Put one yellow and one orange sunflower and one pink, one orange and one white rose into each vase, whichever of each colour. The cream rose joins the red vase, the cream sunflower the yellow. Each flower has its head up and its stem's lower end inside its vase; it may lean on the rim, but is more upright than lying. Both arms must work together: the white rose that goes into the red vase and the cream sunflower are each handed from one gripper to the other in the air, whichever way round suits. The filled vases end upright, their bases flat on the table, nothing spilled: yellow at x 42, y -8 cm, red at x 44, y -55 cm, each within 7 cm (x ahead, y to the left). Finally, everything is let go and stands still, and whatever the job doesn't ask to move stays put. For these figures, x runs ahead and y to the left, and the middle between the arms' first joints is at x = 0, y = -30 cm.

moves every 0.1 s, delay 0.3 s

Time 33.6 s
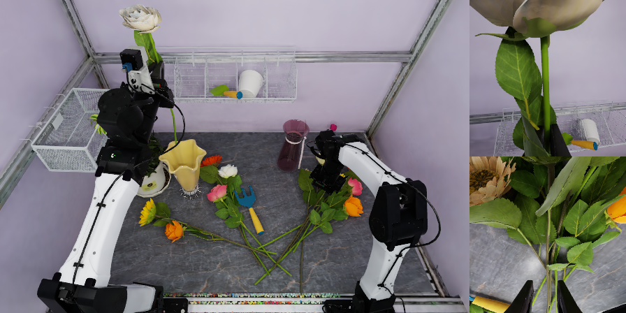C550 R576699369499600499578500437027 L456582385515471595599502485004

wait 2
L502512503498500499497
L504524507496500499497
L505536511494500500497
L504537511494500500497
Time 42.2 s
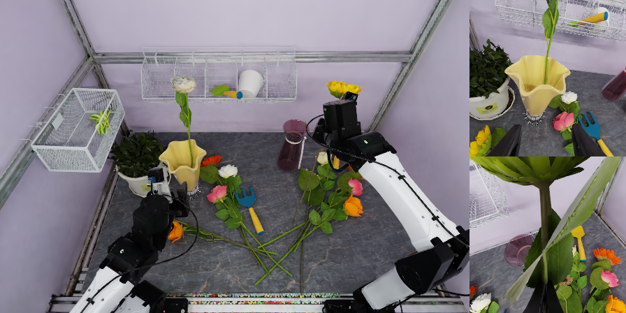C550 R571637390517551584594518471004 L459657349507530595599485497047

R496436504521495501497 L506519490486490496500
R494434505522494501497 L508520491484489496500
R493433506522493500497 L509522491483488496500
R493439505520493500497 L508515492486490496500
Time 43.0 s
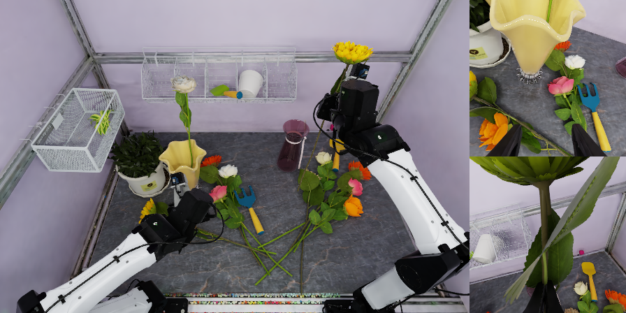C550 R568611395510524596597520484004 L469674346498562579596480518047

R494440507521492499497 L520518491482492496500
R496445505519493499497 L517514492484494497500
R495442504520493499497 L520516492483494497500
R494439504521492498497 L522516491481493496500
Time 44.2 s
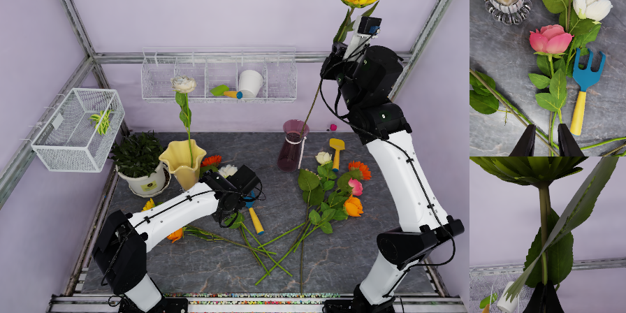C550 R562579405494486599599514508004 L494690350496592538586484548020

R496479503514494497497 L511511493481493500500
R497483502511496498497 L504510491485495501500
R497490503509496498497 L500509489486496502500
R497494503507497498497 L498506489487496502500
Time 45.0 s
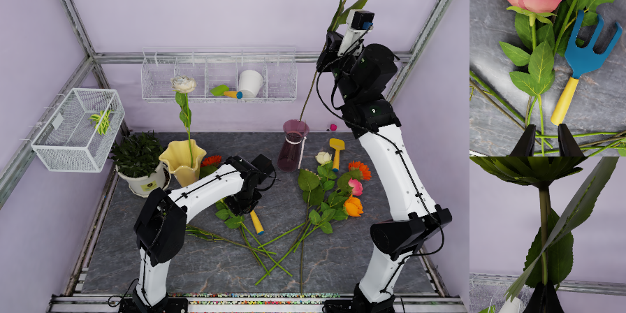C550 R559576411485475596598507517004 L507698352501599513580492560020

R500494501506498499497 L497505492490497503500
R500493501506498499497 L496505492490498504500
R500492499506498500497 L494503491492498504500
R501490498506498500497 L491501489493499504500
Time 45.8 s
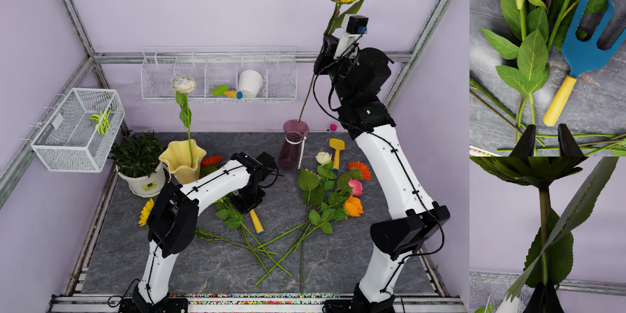C550 R559579413485475596598505517004 L510701353503600504577495563020

R500494498503499500497 L491499491496500504500
R500496498 L493499493497500503500
R500496498 L496499496
R501498498 L498499499
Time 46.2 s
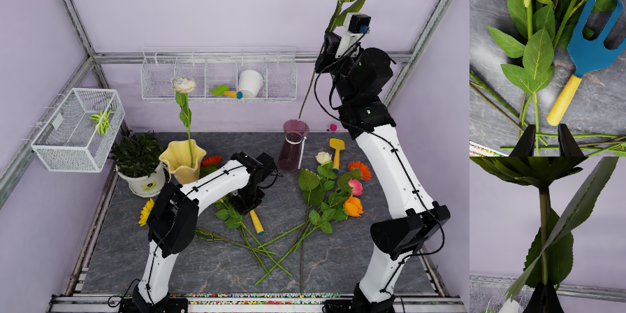C550 R559577413483471594598505519004 L509701351501600502577498564020

R501498499
R501498499
R501498498
R501498499
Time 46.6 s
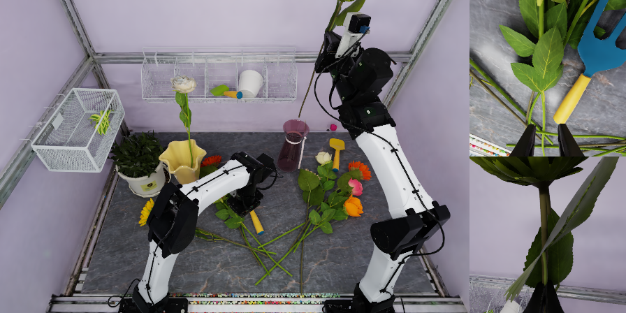C550 R559576413483470594598504519004 L508701350498600499577502564020

R501498498
R501498499
R501498499
R501498499
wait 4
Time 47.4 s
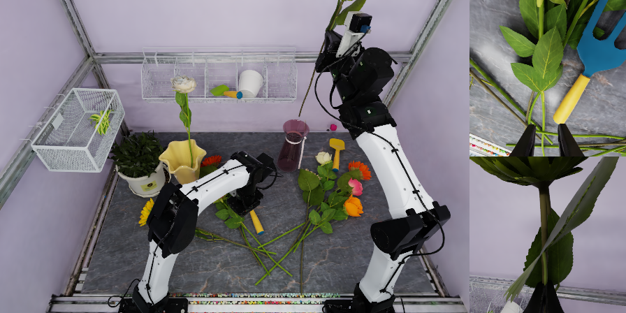C550 R559576412483470594598504519004 L508701350498600499577502564020

hold
hold
hold
R501514505498501500497
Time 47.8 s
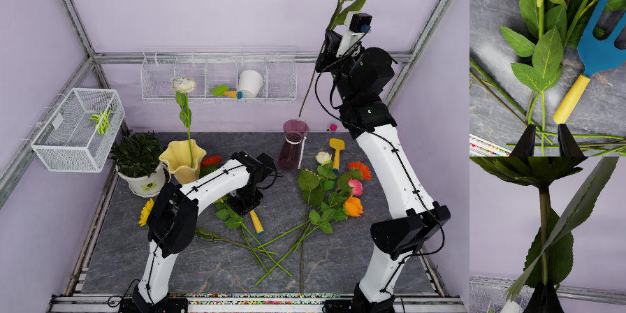C550 R559576412483470594598504519004 L508701350498600500577502564020

R502527510496502501497
R502540515494502501497 L490503508503501503500
R503542514494503502497 L481506516506501505500
R505534510497503503497 L472508523509501508500
R507527506499503504497 L467510525510502510500
R508523504500503505497 L467508525511503510500
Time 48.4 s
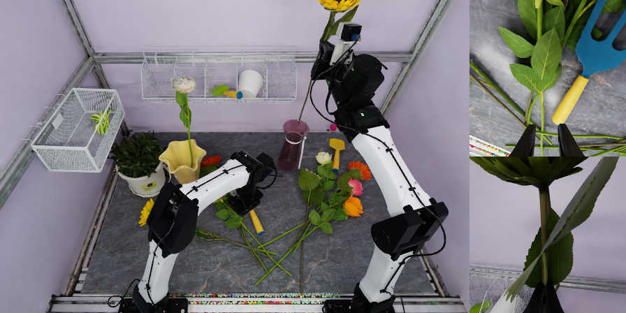C550 R558587417483478596598504518004 L507701351499600501577501564020

R507522503500503505497 L468506526512504510500
R507523503500504505497 L477502519510504508500
R506524504500504505497 L487496512508504505500
R505527505500504505497 L495493506506503502500
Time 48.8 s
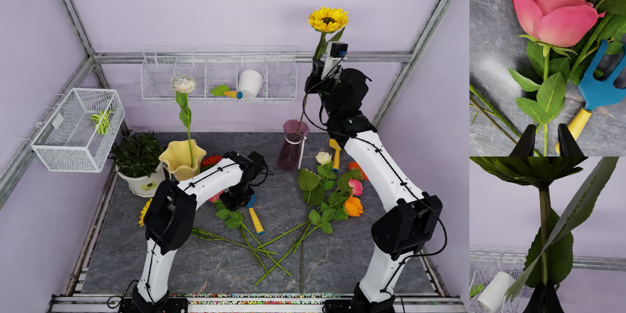C550 R559603422485486598599505515004 L498706358490599508576502564020

R504530506499503505497 L497493502504503502500
R503520504500502504497 L496493500503502501500
R503521505500502504497 L496503499503502501500
R502522506500502503497 L497511498
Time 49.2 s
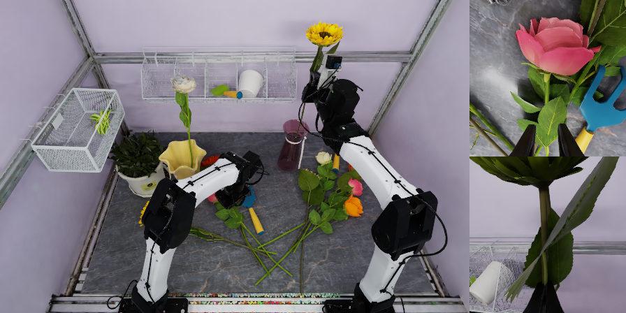C550 R560614425489490599599507512004 L495707362487598513577502563020

R502529508498503503497 L499516500
R501525507498502502497 L502511503
R501524507498502502497 L503509504
R500522506498502502497 L503510503
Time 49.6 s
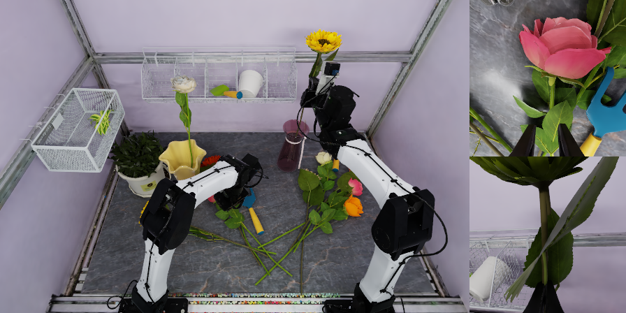C550 R560619426490491599599509511004 L493710361485598514578503562020

R501521506498502502497 L501512501
R500522506498502502497 L501512500
R500522506498501502497 L501512500
R500522505 L500513500
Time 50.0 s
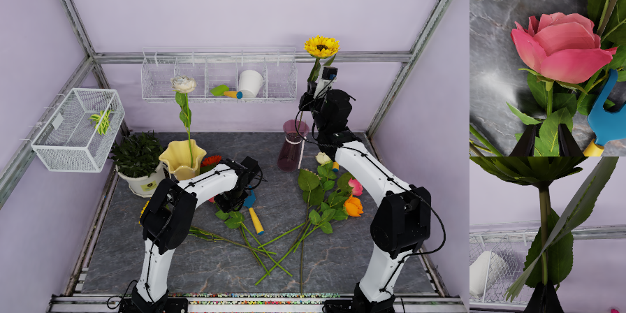C550 R560623427491493599599510509004 L494713362487598516578501562020

R499521505 L500514499
R500520505498501502497 L500514499
R500517504 L499513499
R500514503 L499511498
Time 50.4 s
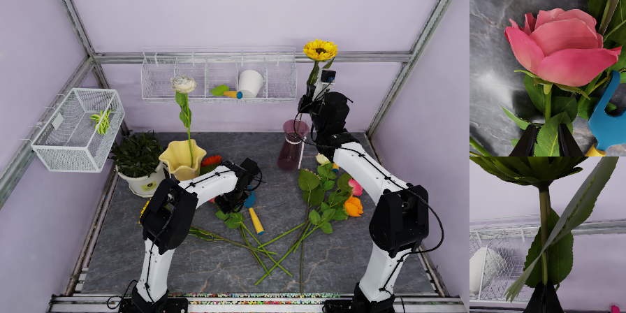C550 R560627428492494600599510509004 L494714363487598517578499562020

R500513503 L499510498498500502500
R500512503 L499510498498500502500
R500512503 L499510498498500502500
R500512503 L499509498498500502500
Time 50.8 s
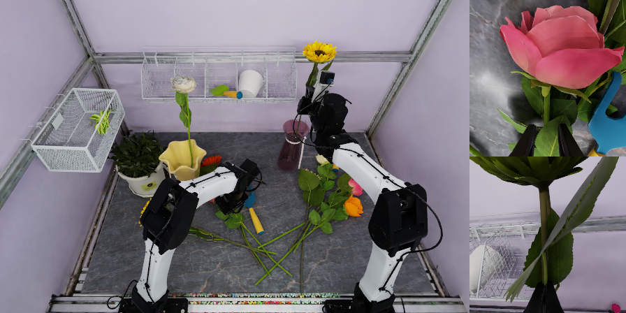C550 R560628428492495600599511508004 L494715363488598518578499562020

R500512502 L499507498
R500508502 L499504498
R500502500
R500497500
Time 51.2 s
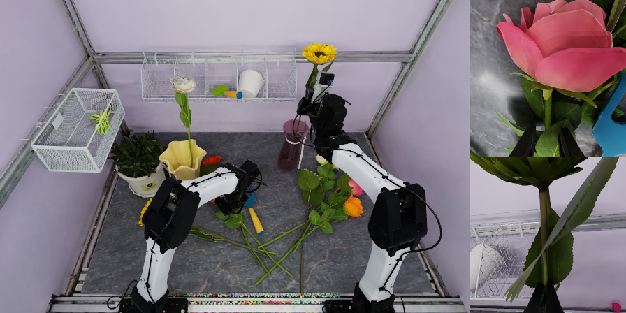C550 R560630429493496600599511508004 L494717363487598516578500562020

R500497499
R500498499
hold
hold
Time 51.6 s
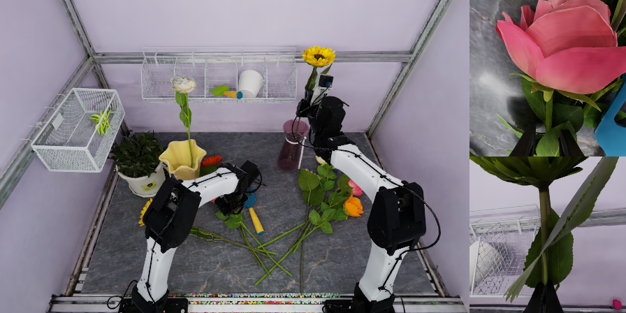C550 R561632429493496600599512507004 L494718362487598516578501562020

R499505501 L499501499500500501480
R499509502499500500497 L499501500500500501480
R499512502 L499500499499500501495
R499514503498501500497
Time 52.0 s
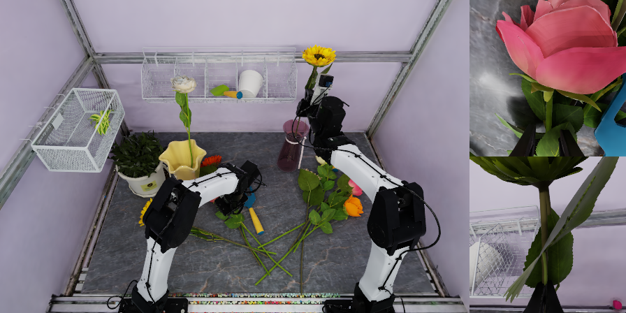C550 R561632429493496600599512507004 L494718363486598516578501562013

R499514504
R499514504
R499513503498501500497
R499513503
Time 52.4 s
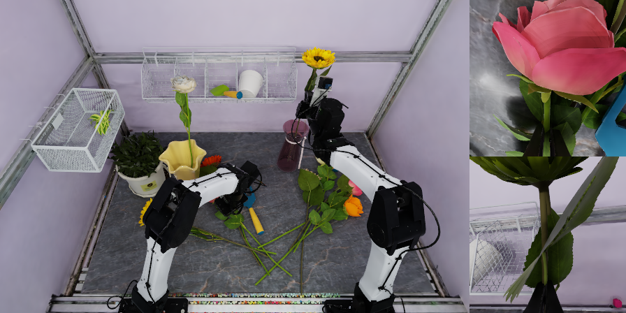C550 R561634429494496600599512507004 L493718363486598516578501562004

R499509503
R500507502
R499505501
R499504501
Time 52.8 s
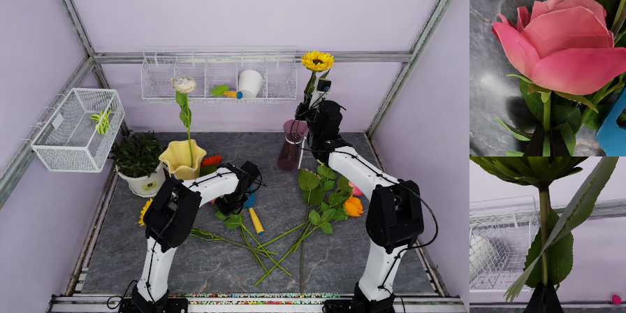C550 R561637430495498600599512506004 L493718363485598516578502562004

R499503501
R500503501
R499503501
R499503501
R499503501
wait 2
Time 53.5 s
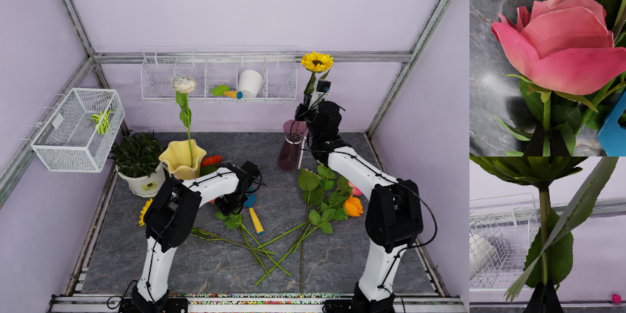C550 R561638430495498600599512505004 L493718362485598515578502562004

hold
hold
R500499500500500500523 L497486503504505502497
R500499500500500500523 L492472505508511504497
R509499494500500500539 L493458506512513507497
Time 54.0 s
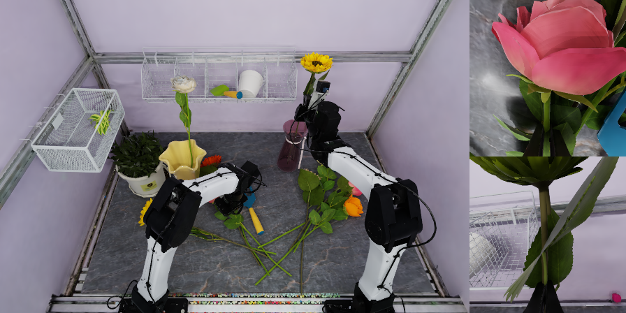C550 R561639430495498600599512505004 L493718362485598515578502562004

R518500489500500500523 L494445507517513509497
R518499486500499500512 L496449505516510509497
R516486477 L500448504517508509497
R508473468505498502500 L502447504517506509497
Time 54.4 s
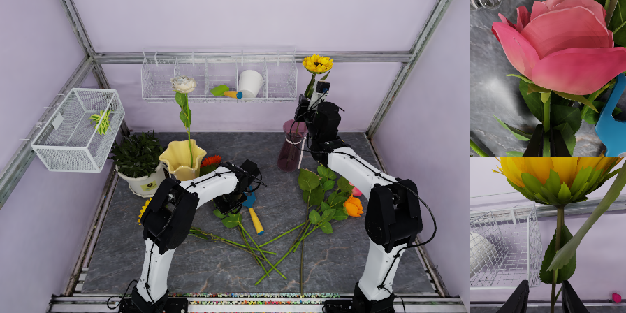C550 R561641430495499600599512505042 L492713363483596520583503556004

R502469465506497502500 L502447504517505508497
R500471464506497502500 L505442503519506507497
R498477465505497501500 L505441501519506506497
R497483466504497501500 L505443501519506506497
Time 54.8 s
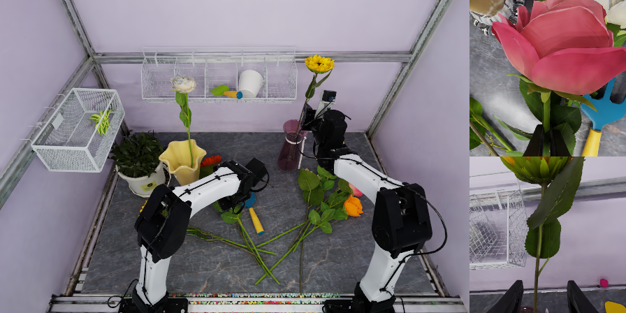C550 R568645425498504600599512502048 L494702362478592533587504549004

R497484466503498501500 L506441501519506505497
R498483465504498501500 L505440502519507505497
R498482466504498501500 L504442503519507504497
R500482465504499501500 L502439503519508503497
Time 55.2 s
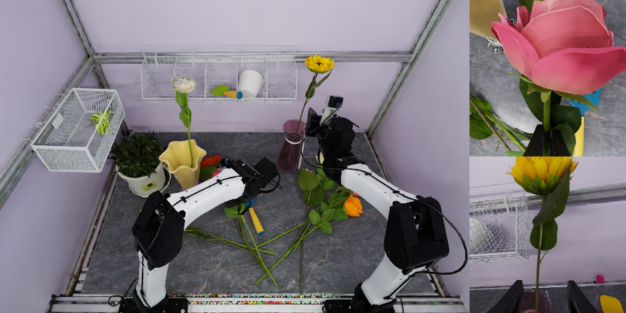C550 R568643416497502600599512503048 L497689362476585546591503542004

R501483465503499500500 L500437504520509503497
R501485467 L500438504519508502497
R503491469500501501500 L498436505520508502497
R504499470497502502500 L496435506520508502497
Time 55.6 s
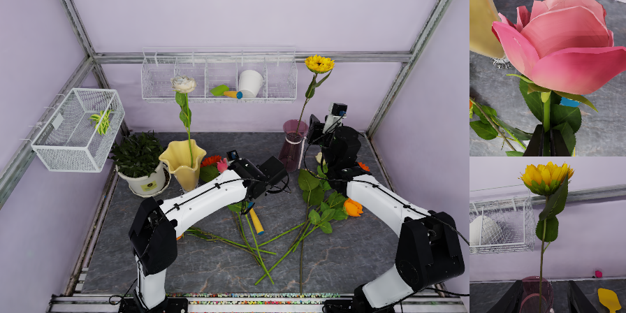C550 R568642406495501600599512505048 L501677361477578559594501535004

R505505472494503502500 L494437506519508501497
R509513480490505503500 L493435507520508500497
R512518487487506504500 L492433508521507499497
R513523491485507504500 L492434508520507498497
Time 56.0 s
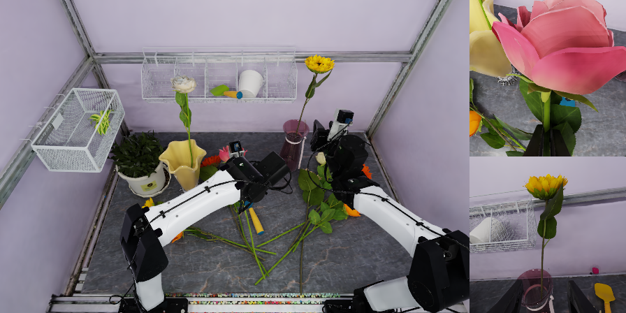C550 R569640397496500600599514504048 L501664361481569570597501526004

R514526493483507505500 L490433508520506498497
R516523495484508506500 L488432508521506497497
R516518496485508506500 L487434508520505497497
R517516498485509506500 L483433509520504496497
